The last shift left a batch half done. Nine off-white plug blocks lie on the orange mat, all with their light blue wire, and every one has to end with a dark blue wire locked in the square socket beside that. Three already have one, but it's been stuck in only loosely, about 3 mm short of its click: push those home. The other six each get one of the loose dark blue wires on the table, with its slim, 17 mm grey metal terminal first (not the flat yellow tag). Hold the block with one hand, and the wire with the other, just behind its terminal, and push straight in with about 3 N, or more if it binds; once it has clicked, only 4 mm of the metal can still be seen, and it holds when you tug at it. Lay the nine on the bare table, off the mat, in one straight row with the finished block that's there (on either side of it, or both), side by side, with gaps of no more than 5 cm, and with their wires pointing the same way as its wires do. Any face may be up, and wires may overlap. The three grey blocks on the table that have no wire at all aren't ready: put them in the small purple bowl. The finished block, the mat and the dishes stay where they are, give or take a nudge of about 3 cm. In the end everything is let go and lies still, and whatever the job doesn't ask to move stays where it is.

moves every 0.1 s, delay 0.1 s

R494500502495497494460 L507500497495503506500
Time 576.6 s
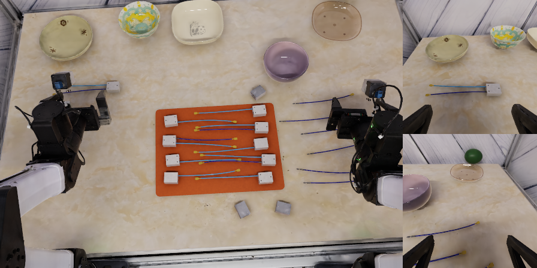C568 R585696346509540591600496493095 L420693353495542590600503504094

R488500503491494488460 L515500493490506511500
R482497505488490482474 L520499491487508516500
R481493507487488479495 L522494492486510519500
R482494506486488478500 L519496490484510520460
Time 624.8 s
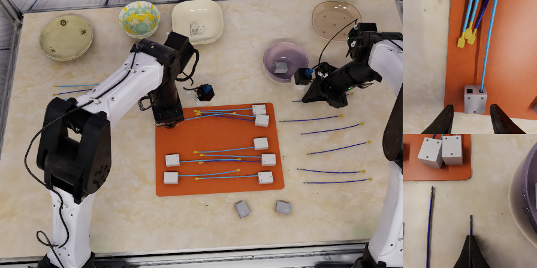C568 R560714357442582497496501600001 L471711344496600497525498403043

R500507497 L503489500502503497500
R500507497 L503489500502502497500
R500507497 L503489500502501497500
R500507497 L502490500502501497500
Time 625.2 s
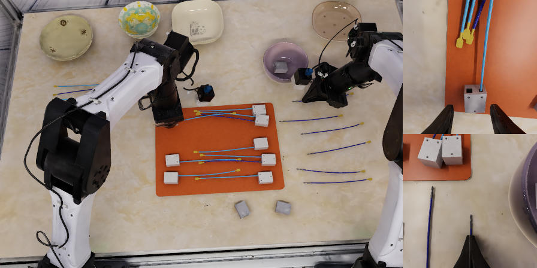C568 R560714357442582497496501600001 L471710345496600498523499403043

R500507497 L502494499
R500507497 L501499498
R500507497 L501503498
R500507497 L500504498
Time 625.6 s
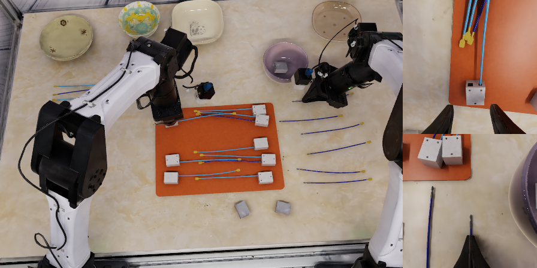C568 R560714357442582497496501600001 L471707345498600500522500402043

R500507497 L500503499
R500507497 L500502500
R500507497 L500501500
R500507497
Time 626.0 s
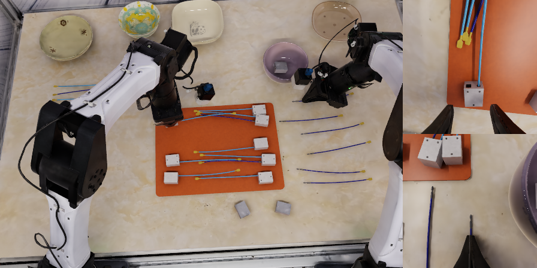C568 R560714357442582497496501600001 L472708344499600499522500402043

R500503497 L500508500
R500499497 L500515499
R500496497 L500519499
R500493497 L500519499
R500490497 L501516501
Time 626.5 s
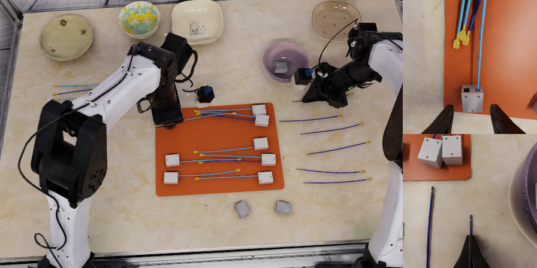C568 R560714357442582497496501600001 L471711344499600499522500402043

R500486497 L501516501
R500481497 L501515500
R501476498 L500514500
R502470500 L500513498
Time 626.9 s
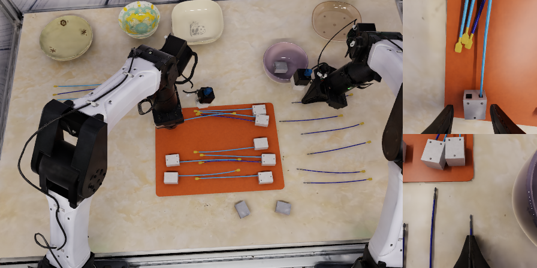C568 R559714356443582495496503600001 L472712345499600501522501402043

R503466501 L500513498
R503470500 L499513497497499502500
R503474500 L499512497497499502500
R502477500 L499512497497499502500
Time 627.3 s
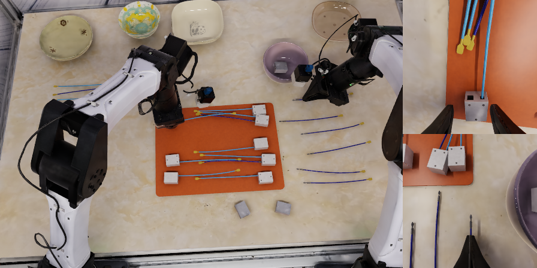C568 R559711356443582494496504600001 L472713345500600502522502402043

R503478501 L499510497
R502479502503500499500 L500505498499499501477
R502483502503501500500 L500501499500500500477
R501487502 L500501499500500500487
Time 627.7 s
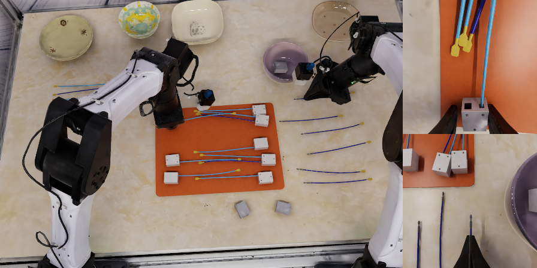C568 R559707356443582494496504600001 L472715344498600499522500402029

R501494502 L499501499500500500495
L499501499500500500495
R501502501 L499501500500500500495
R501503501 L499500500500500500476
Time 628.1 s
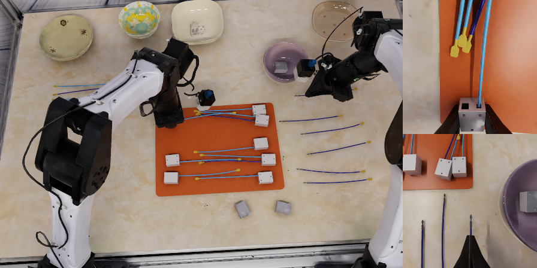C568 R559704356443582496496502600001 L472715344498600499522500402025

R500503501
R500502501 L499492500
R500502501 L499485499
R489498497499499500500 L499474499
R477493494497499500500 L499463500
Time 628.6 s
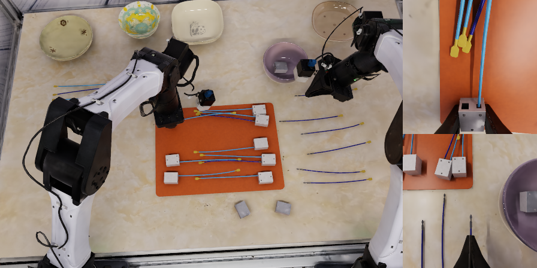C568 R559704356443582496496503600001 L472715344498600499522499402025

R470489492496499500500 L501448500504500500490
R465486490495499501500 L504438502509501499490
R473485491496499501500 L503442500510501500490
R474482491496500501500 L504453499516502500490
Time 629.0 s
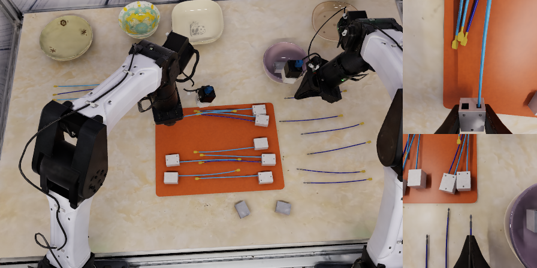C568 R551704354444582491494507600001 L472707343498600500521500402025

R472480491496501501500 L505467500521502501490
R466478490496500501500 L505478498525502502490
R462476488496500501500 L508481505528502501490
R462476488495500502500 L510480511532502500490
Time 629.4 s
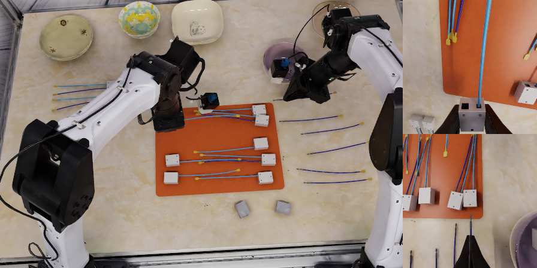C568 R543700351444582487494511599001 L473702338495599513517514402025

R463477488495501502500 L511477516534501499490
R464477489495501502500 L512475517535501499490
R464478488494501502500 L514473518535501498490
R463477487494500502500 L514472518535500498490
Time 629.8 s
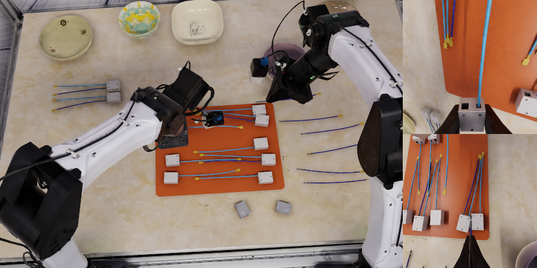C568 R532695348445582483493515599001 L475703335492593535510536407025

R463478487494500502500 L513472518535500498490
R464481486493500502500 L513470517536499498490
R464485486492501502500 L513469517536499498490
R464487486491501501500 L514467516536499498490
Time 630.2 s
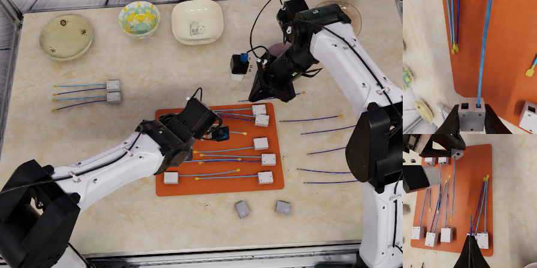C568 R521688345444581481492518598001 L478703333491581557504558419025

R465491486490501501500 L514465516536499497490
R475499489491501501500 L511465517529498496490
R480513489491501500500 L511464518522497495490
R484523491492501500500 L512464519516497494490
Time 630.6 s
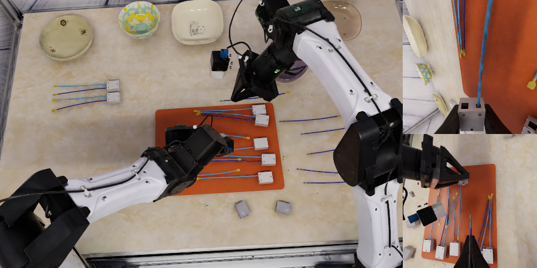C568 R511681342443579479492520598001 L480703333491566574499574433025

R483527493494500500500 L511469515513497495490
R482527494495500500500 L510472514510498496490
R483523497 L511474512509498496490
R485521498 L511475512508498496490
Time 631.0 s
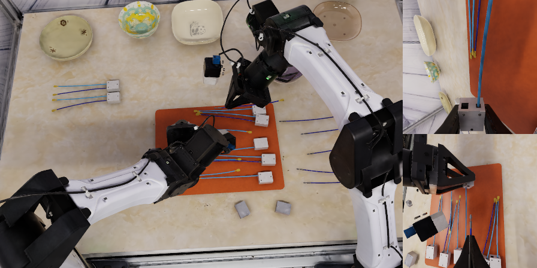C568 R508685339444579476493524597001 L481701334490562578500578437025

R488521499 L512475512508498496490
R490519499 L510477512508498496490
R489515499 L511479511507498497490
R487514499 L513480511507498497490
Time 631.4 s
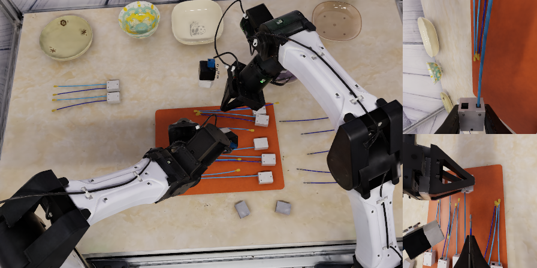C568 R506687339444579476493524597001 L482700334491561579501579438025

R487514498 L515480511507498497490
R489514498 L512481510506497497490
R491513499 L508482510506497497490
R494512501 L505483510506497497490
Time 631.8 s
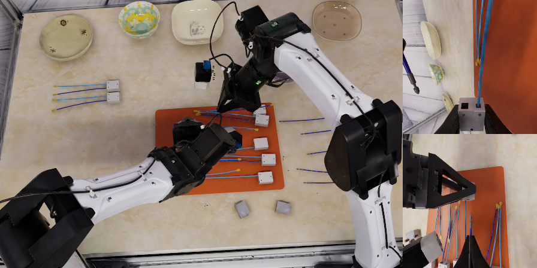C568 R504687339444579476493525597001 L485699335492561579500579439025

R494512500 L505483509506497497490
R494512500 L505483509506497497490
R494512500 L505483509506497497490
R495511500 L505485508505498497490
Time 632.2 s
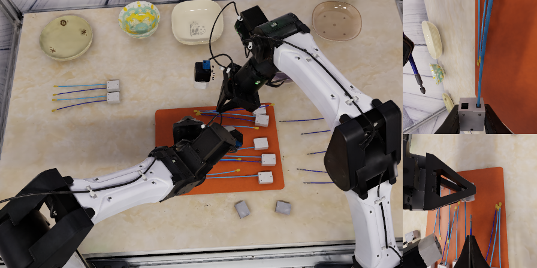C568 R503688339444579476493525597001 L485698336491560580501580440025

R497507499 L503489506503498498490
R498502499 L502494503
L501497502
hold
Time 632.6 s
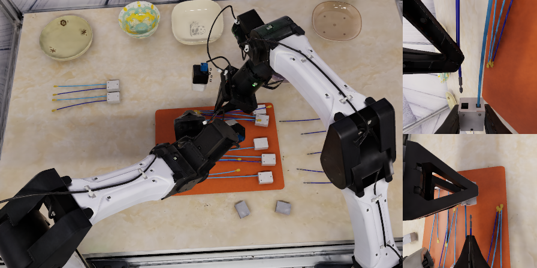C568 R502690339443578474493526596001 L486695337491557582504582443025

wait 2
L503502501
L505502502
L506502503
L507501501
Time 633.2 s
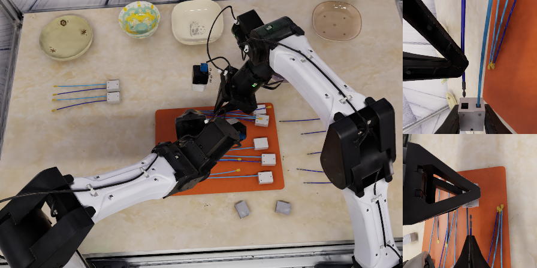C568 R502691339443578474493527596001 L487695338491557582504582444025

L508501500
L509501499
L506501499
L502501499
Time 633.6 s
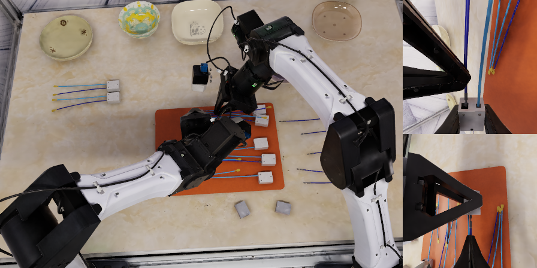C568 R502691339443578474493527596001 L489695339491557582505582444025

hold
hold
hold
hold
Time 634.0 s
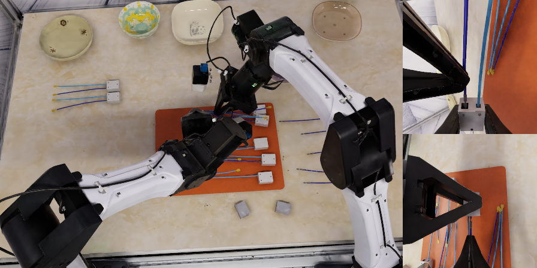C568 R502691339443578474493527596001 L490695338491557582504582443025

hold
R498499500
R495499500
R492499500
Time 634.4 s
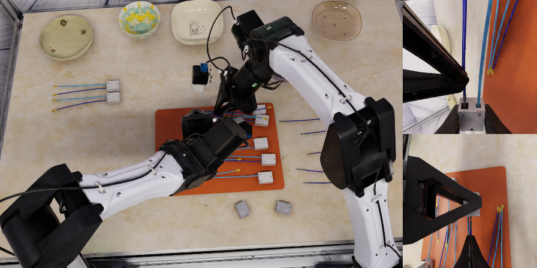C568 R502691339444578474493527596001 L489695338491557582504582443025

R490498501
R488497501501499501500 L505499500501502498490
R486496501502498503500 L510498500501503496490
R484496500501498505500 L514498500500504494490
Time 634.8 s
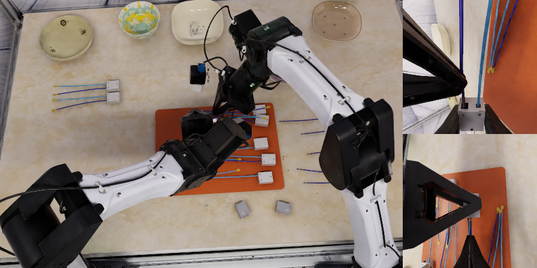C568 R501690339444579475494526596001 L489695338489556582503583444025

R482495499500497506500 L518498499500505493490
R483495499500498506500 L517498499500505493490
R483495499500498506500 L516498500500505494490
R484496498500498506500 L516498499499505493490
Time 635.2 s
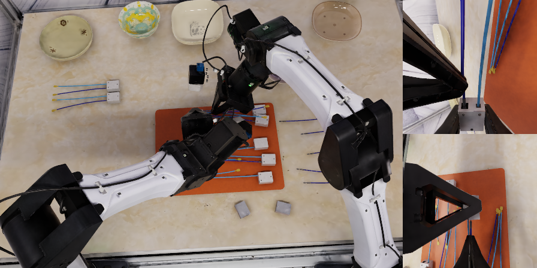C568 R500690339444579475493526596001 L489694339490556582504583444025

R484496498500498506500 L517498499500505493490
R484496498500498506500 L517498499500505493490
R484496498500497506500 L517498499499505493490
R488497498500498505500 L512499500499504495490
R492499499499499503500 L506500500500502498490
R496500499 L502501500500501499490
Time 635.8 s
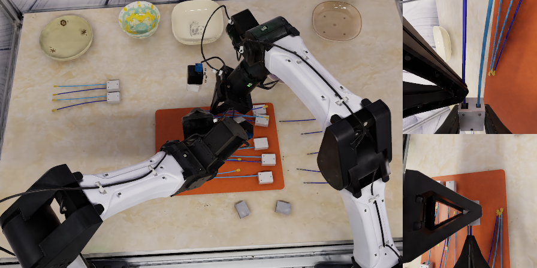C568 R500690339444579475493526596001 L490694339491556582505583444025

R498501500499500501500 L499502500500500500490
R500501500 L496502500499500502490
R502502500499500499500 L493503500499499503490
R503503500 L492503500499499503490
R503503501 L492503500499499503490
R502503501 L492503500499499503490
R502503501 L493503500499499503490
R502503501 L493503500499499503490
R502503501 L493503500499499503490
R502502501 L493503500499499503490
R502502501 L494503499
R503502502 L496502499
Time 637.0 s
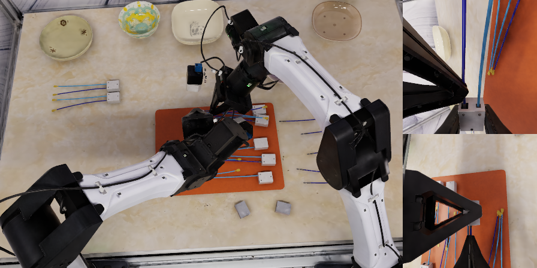C568 R499690338444579474493526596001 L490694338491556582504583444025

R503501502 L496502499
R503501502 L496502499
R503501502 L497502499
R503501502 L497502499
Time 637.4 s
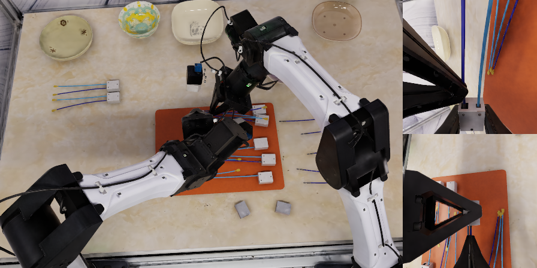C568 R499690338444579474493527596001 L490695338491557582503582443025

R503501502 L497502499
R503501502 L497502499
R503501501 L497502499
R503501501 L497502499
R503501501 L497502499
R503501501 L497502499
R501500501500501500514 L499501499500500500490
R499499500500500500513 L501501499
R499499500500500500510
L504497501
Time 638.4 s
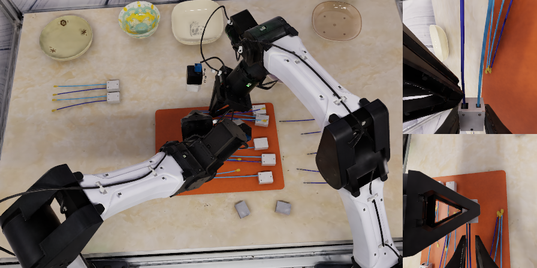C568 R499690339444579474492526596013 L489696338490557581502582443025

R509487503 L504496502
R517476507 L504496502
R520473507 L504496502
R533487502500501499510 L501496503500497493490
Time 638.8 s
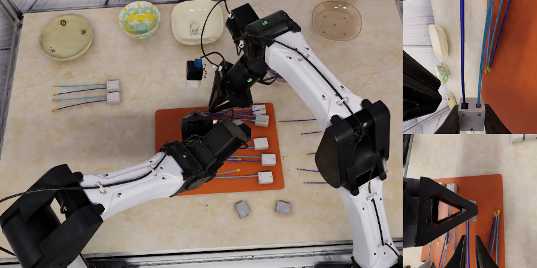C568 R500685341443578476491523597013 L489696338490558581502582442025

R544504495499502498510 L497496503498494488490
R547512492501502497506 L494496504497491485490
R546501500508502499500 L490495504497489483490
R544493506514501500500 L490493504497488482490
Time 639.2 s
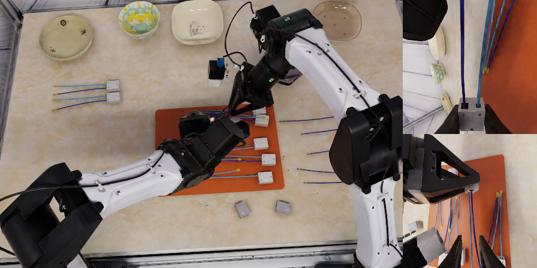C568 R512689340444578473494529596023 L488697338490561579511580440025

R543493506515500500500 L490490503497488481490
R543503505514500499500 L490489502497487481490
R542512505512500498500 L490488502497486481490
R540516504511500498500 L490489502497487481490
